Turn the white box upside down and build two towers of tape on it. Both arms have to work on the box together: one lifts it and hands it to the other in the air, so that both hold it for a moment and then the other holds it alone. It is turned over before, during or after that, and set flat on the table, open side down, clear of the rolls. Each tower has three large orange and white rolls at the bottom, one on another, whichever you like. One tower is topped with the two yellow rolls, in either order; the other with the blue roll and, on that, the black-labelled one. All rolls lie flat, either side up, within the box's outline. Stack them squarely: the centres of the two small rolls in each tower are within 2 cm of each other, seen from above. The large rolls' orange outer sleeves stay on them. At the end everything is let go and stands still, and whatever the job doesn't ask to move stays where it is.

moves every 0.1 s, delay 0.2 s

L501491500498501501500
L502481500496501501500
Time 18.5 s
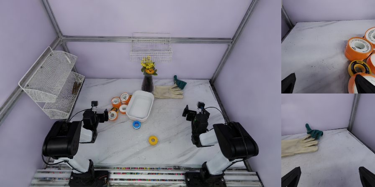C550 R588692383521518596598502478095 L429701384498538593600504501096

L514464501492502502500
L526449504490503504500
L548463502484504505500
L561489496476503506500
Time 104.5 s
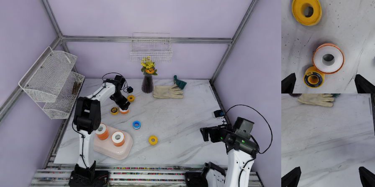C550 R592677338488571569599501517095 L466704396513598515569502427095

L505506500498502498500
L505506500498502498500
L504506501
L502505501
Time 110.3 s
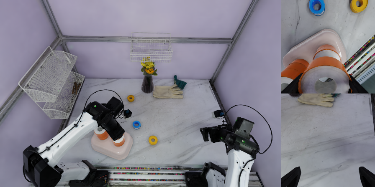C550 R592677338488571569599501517095 L468678332515598513566500425067

hold
hold
hold
L501508500
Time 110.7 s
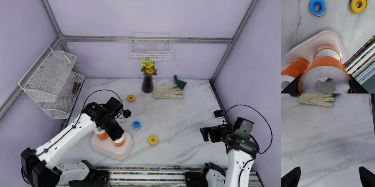C550 R592677338488571569599501517095 L467678332516598514566500425067

L502514500
L503517501
L504510504
L504506506502499498490
L504505506502499498490
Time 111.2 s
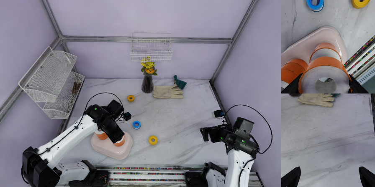C550 R592677338488571569599501517095 L467683331514598512566500425067

L503508504
L502508503
L502508504
L503507504
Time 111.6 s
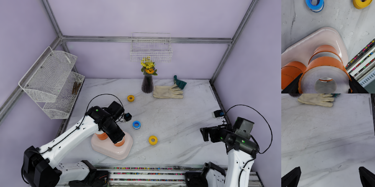C550 R592677338488571569599501517095 L467686331514598512566500425067

L503504504502500498490
L502501504502500498490
L502499504502500498490
L502498504
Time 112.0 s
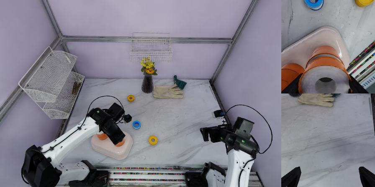C550 R592677338488571569599501517095 L467688331514598512566500425067

L502499503
L501499503
L501499502
hold
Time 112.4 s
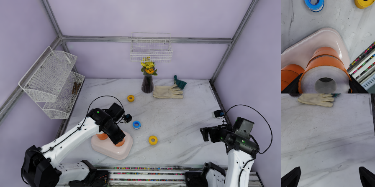C550 R592677338488571569599501517095 L468688332515598513566500425067

hold
hold
hold
L500500500500500500530
L500500500500500500530
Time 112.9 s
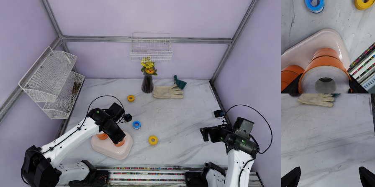C550 R592677338488571569599501517095 L468688332515598514566500425067

L500500500500500500520
hold
hold
hold
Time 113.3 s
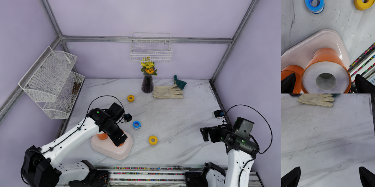C550 R592677338488571569599501517095 L468687332516598514566500425095

L500490500
L500480500
L507460501
L515445502
L538457504
L555479503496499503500
L567500504494497505500
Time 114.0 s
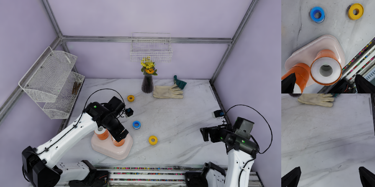C550 R592677338488571569599501517095 L475671335520596518564501424095

L571505508495495504500
L571511512498493503493
L569518513500493501493
L554541511500493501492
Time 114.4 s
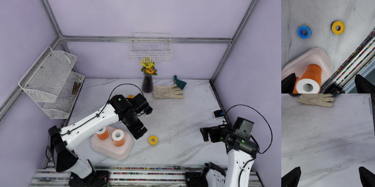C550 R592677338488571569599501517095 L499672335517598512562499421093

L542559511501494501500
L528570510501495500494
L523575510502496500500
L520563510503497499500
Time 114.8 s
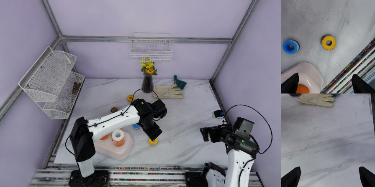C550 R592677338488571569599501517095 L513687336514598511564499423083

L520550510503498498500
L517528509504498497500
L512515507503498497500
L506508505
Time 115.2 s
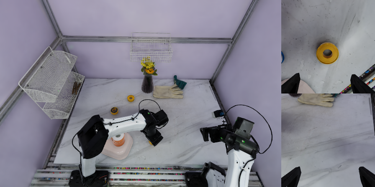C550 R592677338488571569599501517095 L517704337514598511565499424081

L502507502
L500508501
L499508500
L498508500
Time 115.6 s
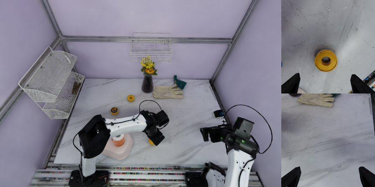C550 R592677338488571569599501517095 L518704338517598513565499424081

L498507499
L499505499
L500502500
hold
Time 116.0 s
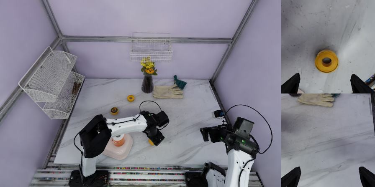C550 R592677338488571569599501517095 L518706338516598513566500425081

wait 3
L501509500
L502520500
L503529501
L503533501
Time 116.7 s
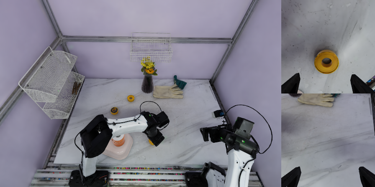C550 R592677338488571569599501517095 L518708338516598513566500425081

L504527502
L505519503
L505510503
L504504503
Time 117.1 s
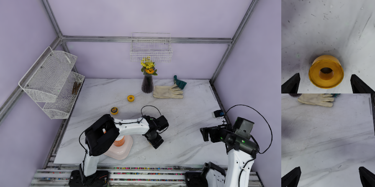C550 R592677338488571569599501517095 L518718338514598512566500425081

L502502501
L500502500
L499503500
L499503499
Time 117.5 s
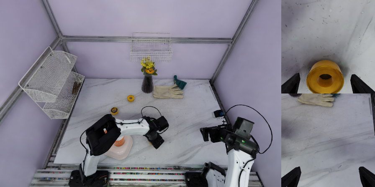C550 R592677338488571569599501517095 L519718339515598513566500425081

L499502500
hold
hold
hold
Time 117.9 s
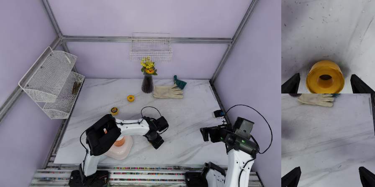C550 R592677338488571569599501517095 L519719339516598513566500425081

L500501500500500501462
L500500500500500501462
L500500500500500501481
L500500500500500501490
L500500500500500500490
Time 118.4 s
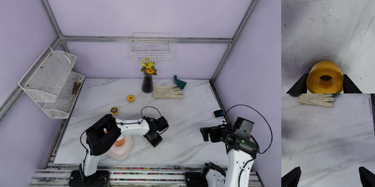C550 R592677338488571569599501517095 L519719339515598513566500425054

L500500500500500500490
L500489500
L500478500
L499454500
L499433501501499499490
L489415501501497498490
L478404499502496497490
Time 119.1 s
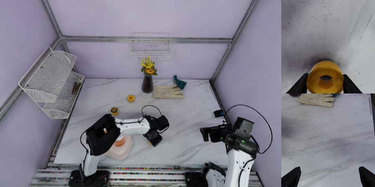C550 R592677338488571569599501517095 L519713339512599512566501425054

L457409497501495498490
L440420496500495500490
L423440496499495501490
L417453495499496501490
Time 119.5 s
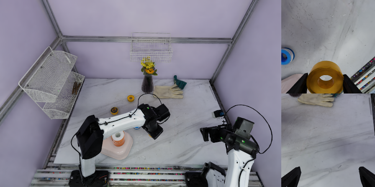C550 R592677338488571569599501517095 L512687340516598515569500428054

L414468493
L413480491498500500490
L414488490498501499490
L418490490499502498490
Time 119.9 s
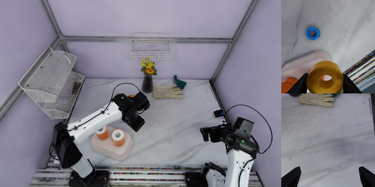C550 R592677338488571569599501517095 L484675342512598517576502435054

L423490490499503498490
L427490490500505497490
L443492491500506497490
L457494490500508497490
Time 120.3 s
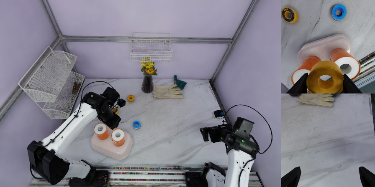C550 R592677338488571569599501517095 L452672343509598516582502442054

L481495490501510496490
L496495491501509496490
L504495492502507496490
L506495493502505496490
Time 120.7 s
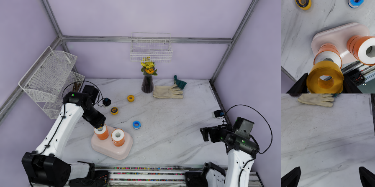C550 R592677338488571569599501517095 L443672343509599514579502439054

L505495494503503496490
L505495495503503496490
L504495496502502496490
L503497498501501497490
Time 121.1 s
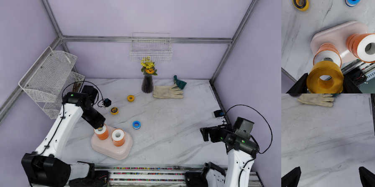C550 R592677338488571569599501517095 L443672342511598515577501437054

hold
hold
hold
hold
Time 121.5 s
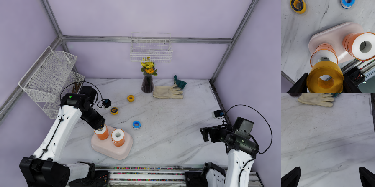C550 R592677338488571569599501517095 L444671341514598515576499435054

L498508501
L497514502
L497517504
L498510506
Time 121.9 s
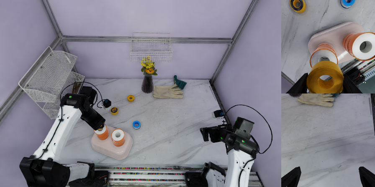C550 R592677338488571569599501517095 L444673340513598513577498436054

L499507507504500500490
L500507507504500500490
L500508505
L500508505
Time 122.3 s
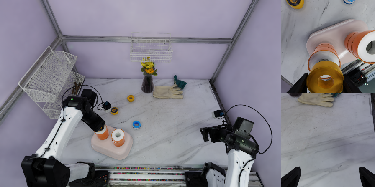C550 R592677338488571569599501517095 L443677340513598513577498436054

L500507505
L500507505
L500505505
L500502505
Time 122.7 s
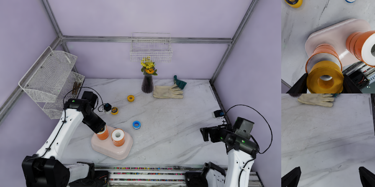C550 R592677338488571569599501517095 L443681340513598514577498436054

L500500505
L500499504
L500499503
L500499502
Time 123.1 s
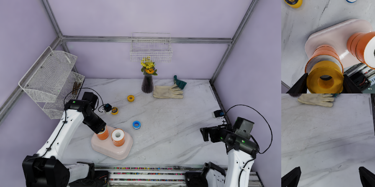C550 R592677338488571569599501517095 L443681341513598515577499436054

hold
hold
hold
hold
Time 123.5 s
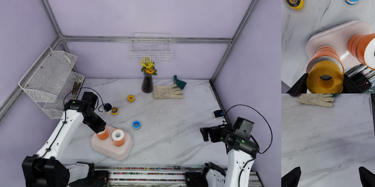C550 R592677338488571569599501517095 L443681341514598516577500436054

L499500500499500500531
L499500500499500500531
L499500500500500500520
hold
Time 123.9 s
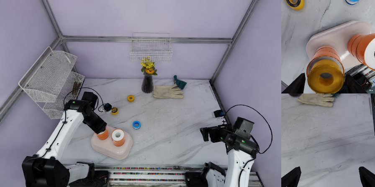C550 R592677338488571569599501517095 L443681341514598516577500436083

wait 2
L500490500
L500480500
L506470513501498500500
L511466525502496499500
L520489543502492498500
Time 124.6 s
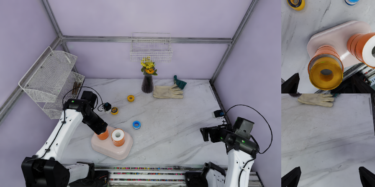C550 R592677338488571569599501517095 L443676342514597518577501436084

L526512554503488498500
L529527563505485497500
L529528574509483497500
L529525580512482497500
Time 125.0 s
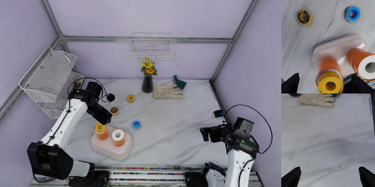C550 R592677338488571569599501517095 L452678358515597519582499442084

L530523583513481497500
L532520586515482496500
L532519586515482496500
L532520585515482496500
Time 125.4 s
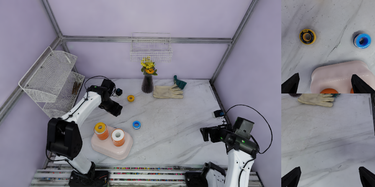C550 R592677338488571569599501517095 L460688376514596526588500453084

L532521584515482496500
L531521581514482496500
L530521578513482496500
L525516566511485497500
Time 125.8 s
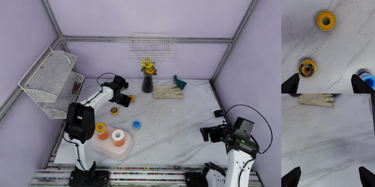C550 R592677338488571569599501517095 L471697399513592537594500466084

L520513553510487497500
L511506532507490499500
L506501519505493499500
L503499512504495500500
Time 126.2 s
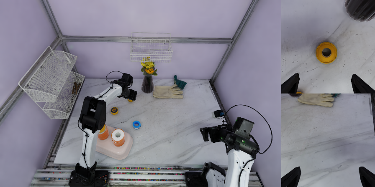C550 R592677338488571569599501517095 L477703415512589544597499476084

L503499510504497500500
L503500509503497501500
L503500509503497501500
L503501507503498501500
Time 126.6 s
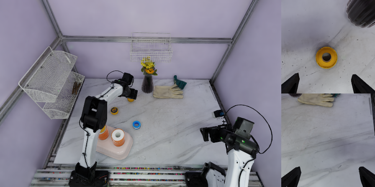C550 R592677338488571569599501517095 L477702416511588546598499478084

L502503504
L500503501
L499504500
L499504499
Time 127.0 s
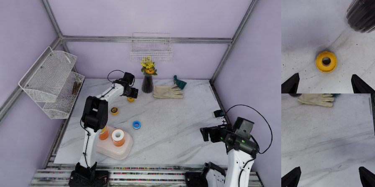C550 R592677338488571569599501517095 L479702418510587549598500480084

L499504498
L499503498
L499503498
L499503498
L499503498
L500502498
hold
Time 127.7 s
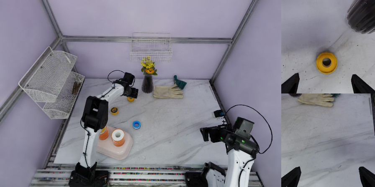C550 R592677338488571569599501517095 L478702418509587549598501480084

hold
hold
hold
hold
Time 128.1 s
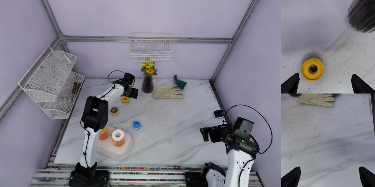C550 R592677338488571569599501517095 L478703418509587549598501480084

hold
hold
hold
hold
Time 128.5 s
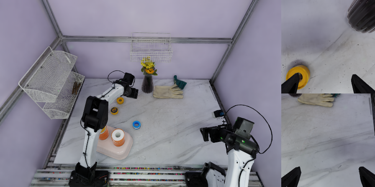C550 R592677338488571569599501517095 L478703418509587549598501480084

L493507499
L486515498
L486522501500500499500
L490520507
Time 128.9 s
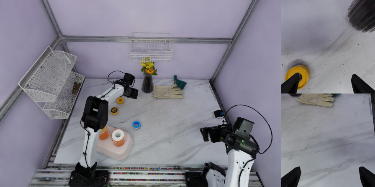C550 R592677338488571569599501517095 L478706417509588547598501480084

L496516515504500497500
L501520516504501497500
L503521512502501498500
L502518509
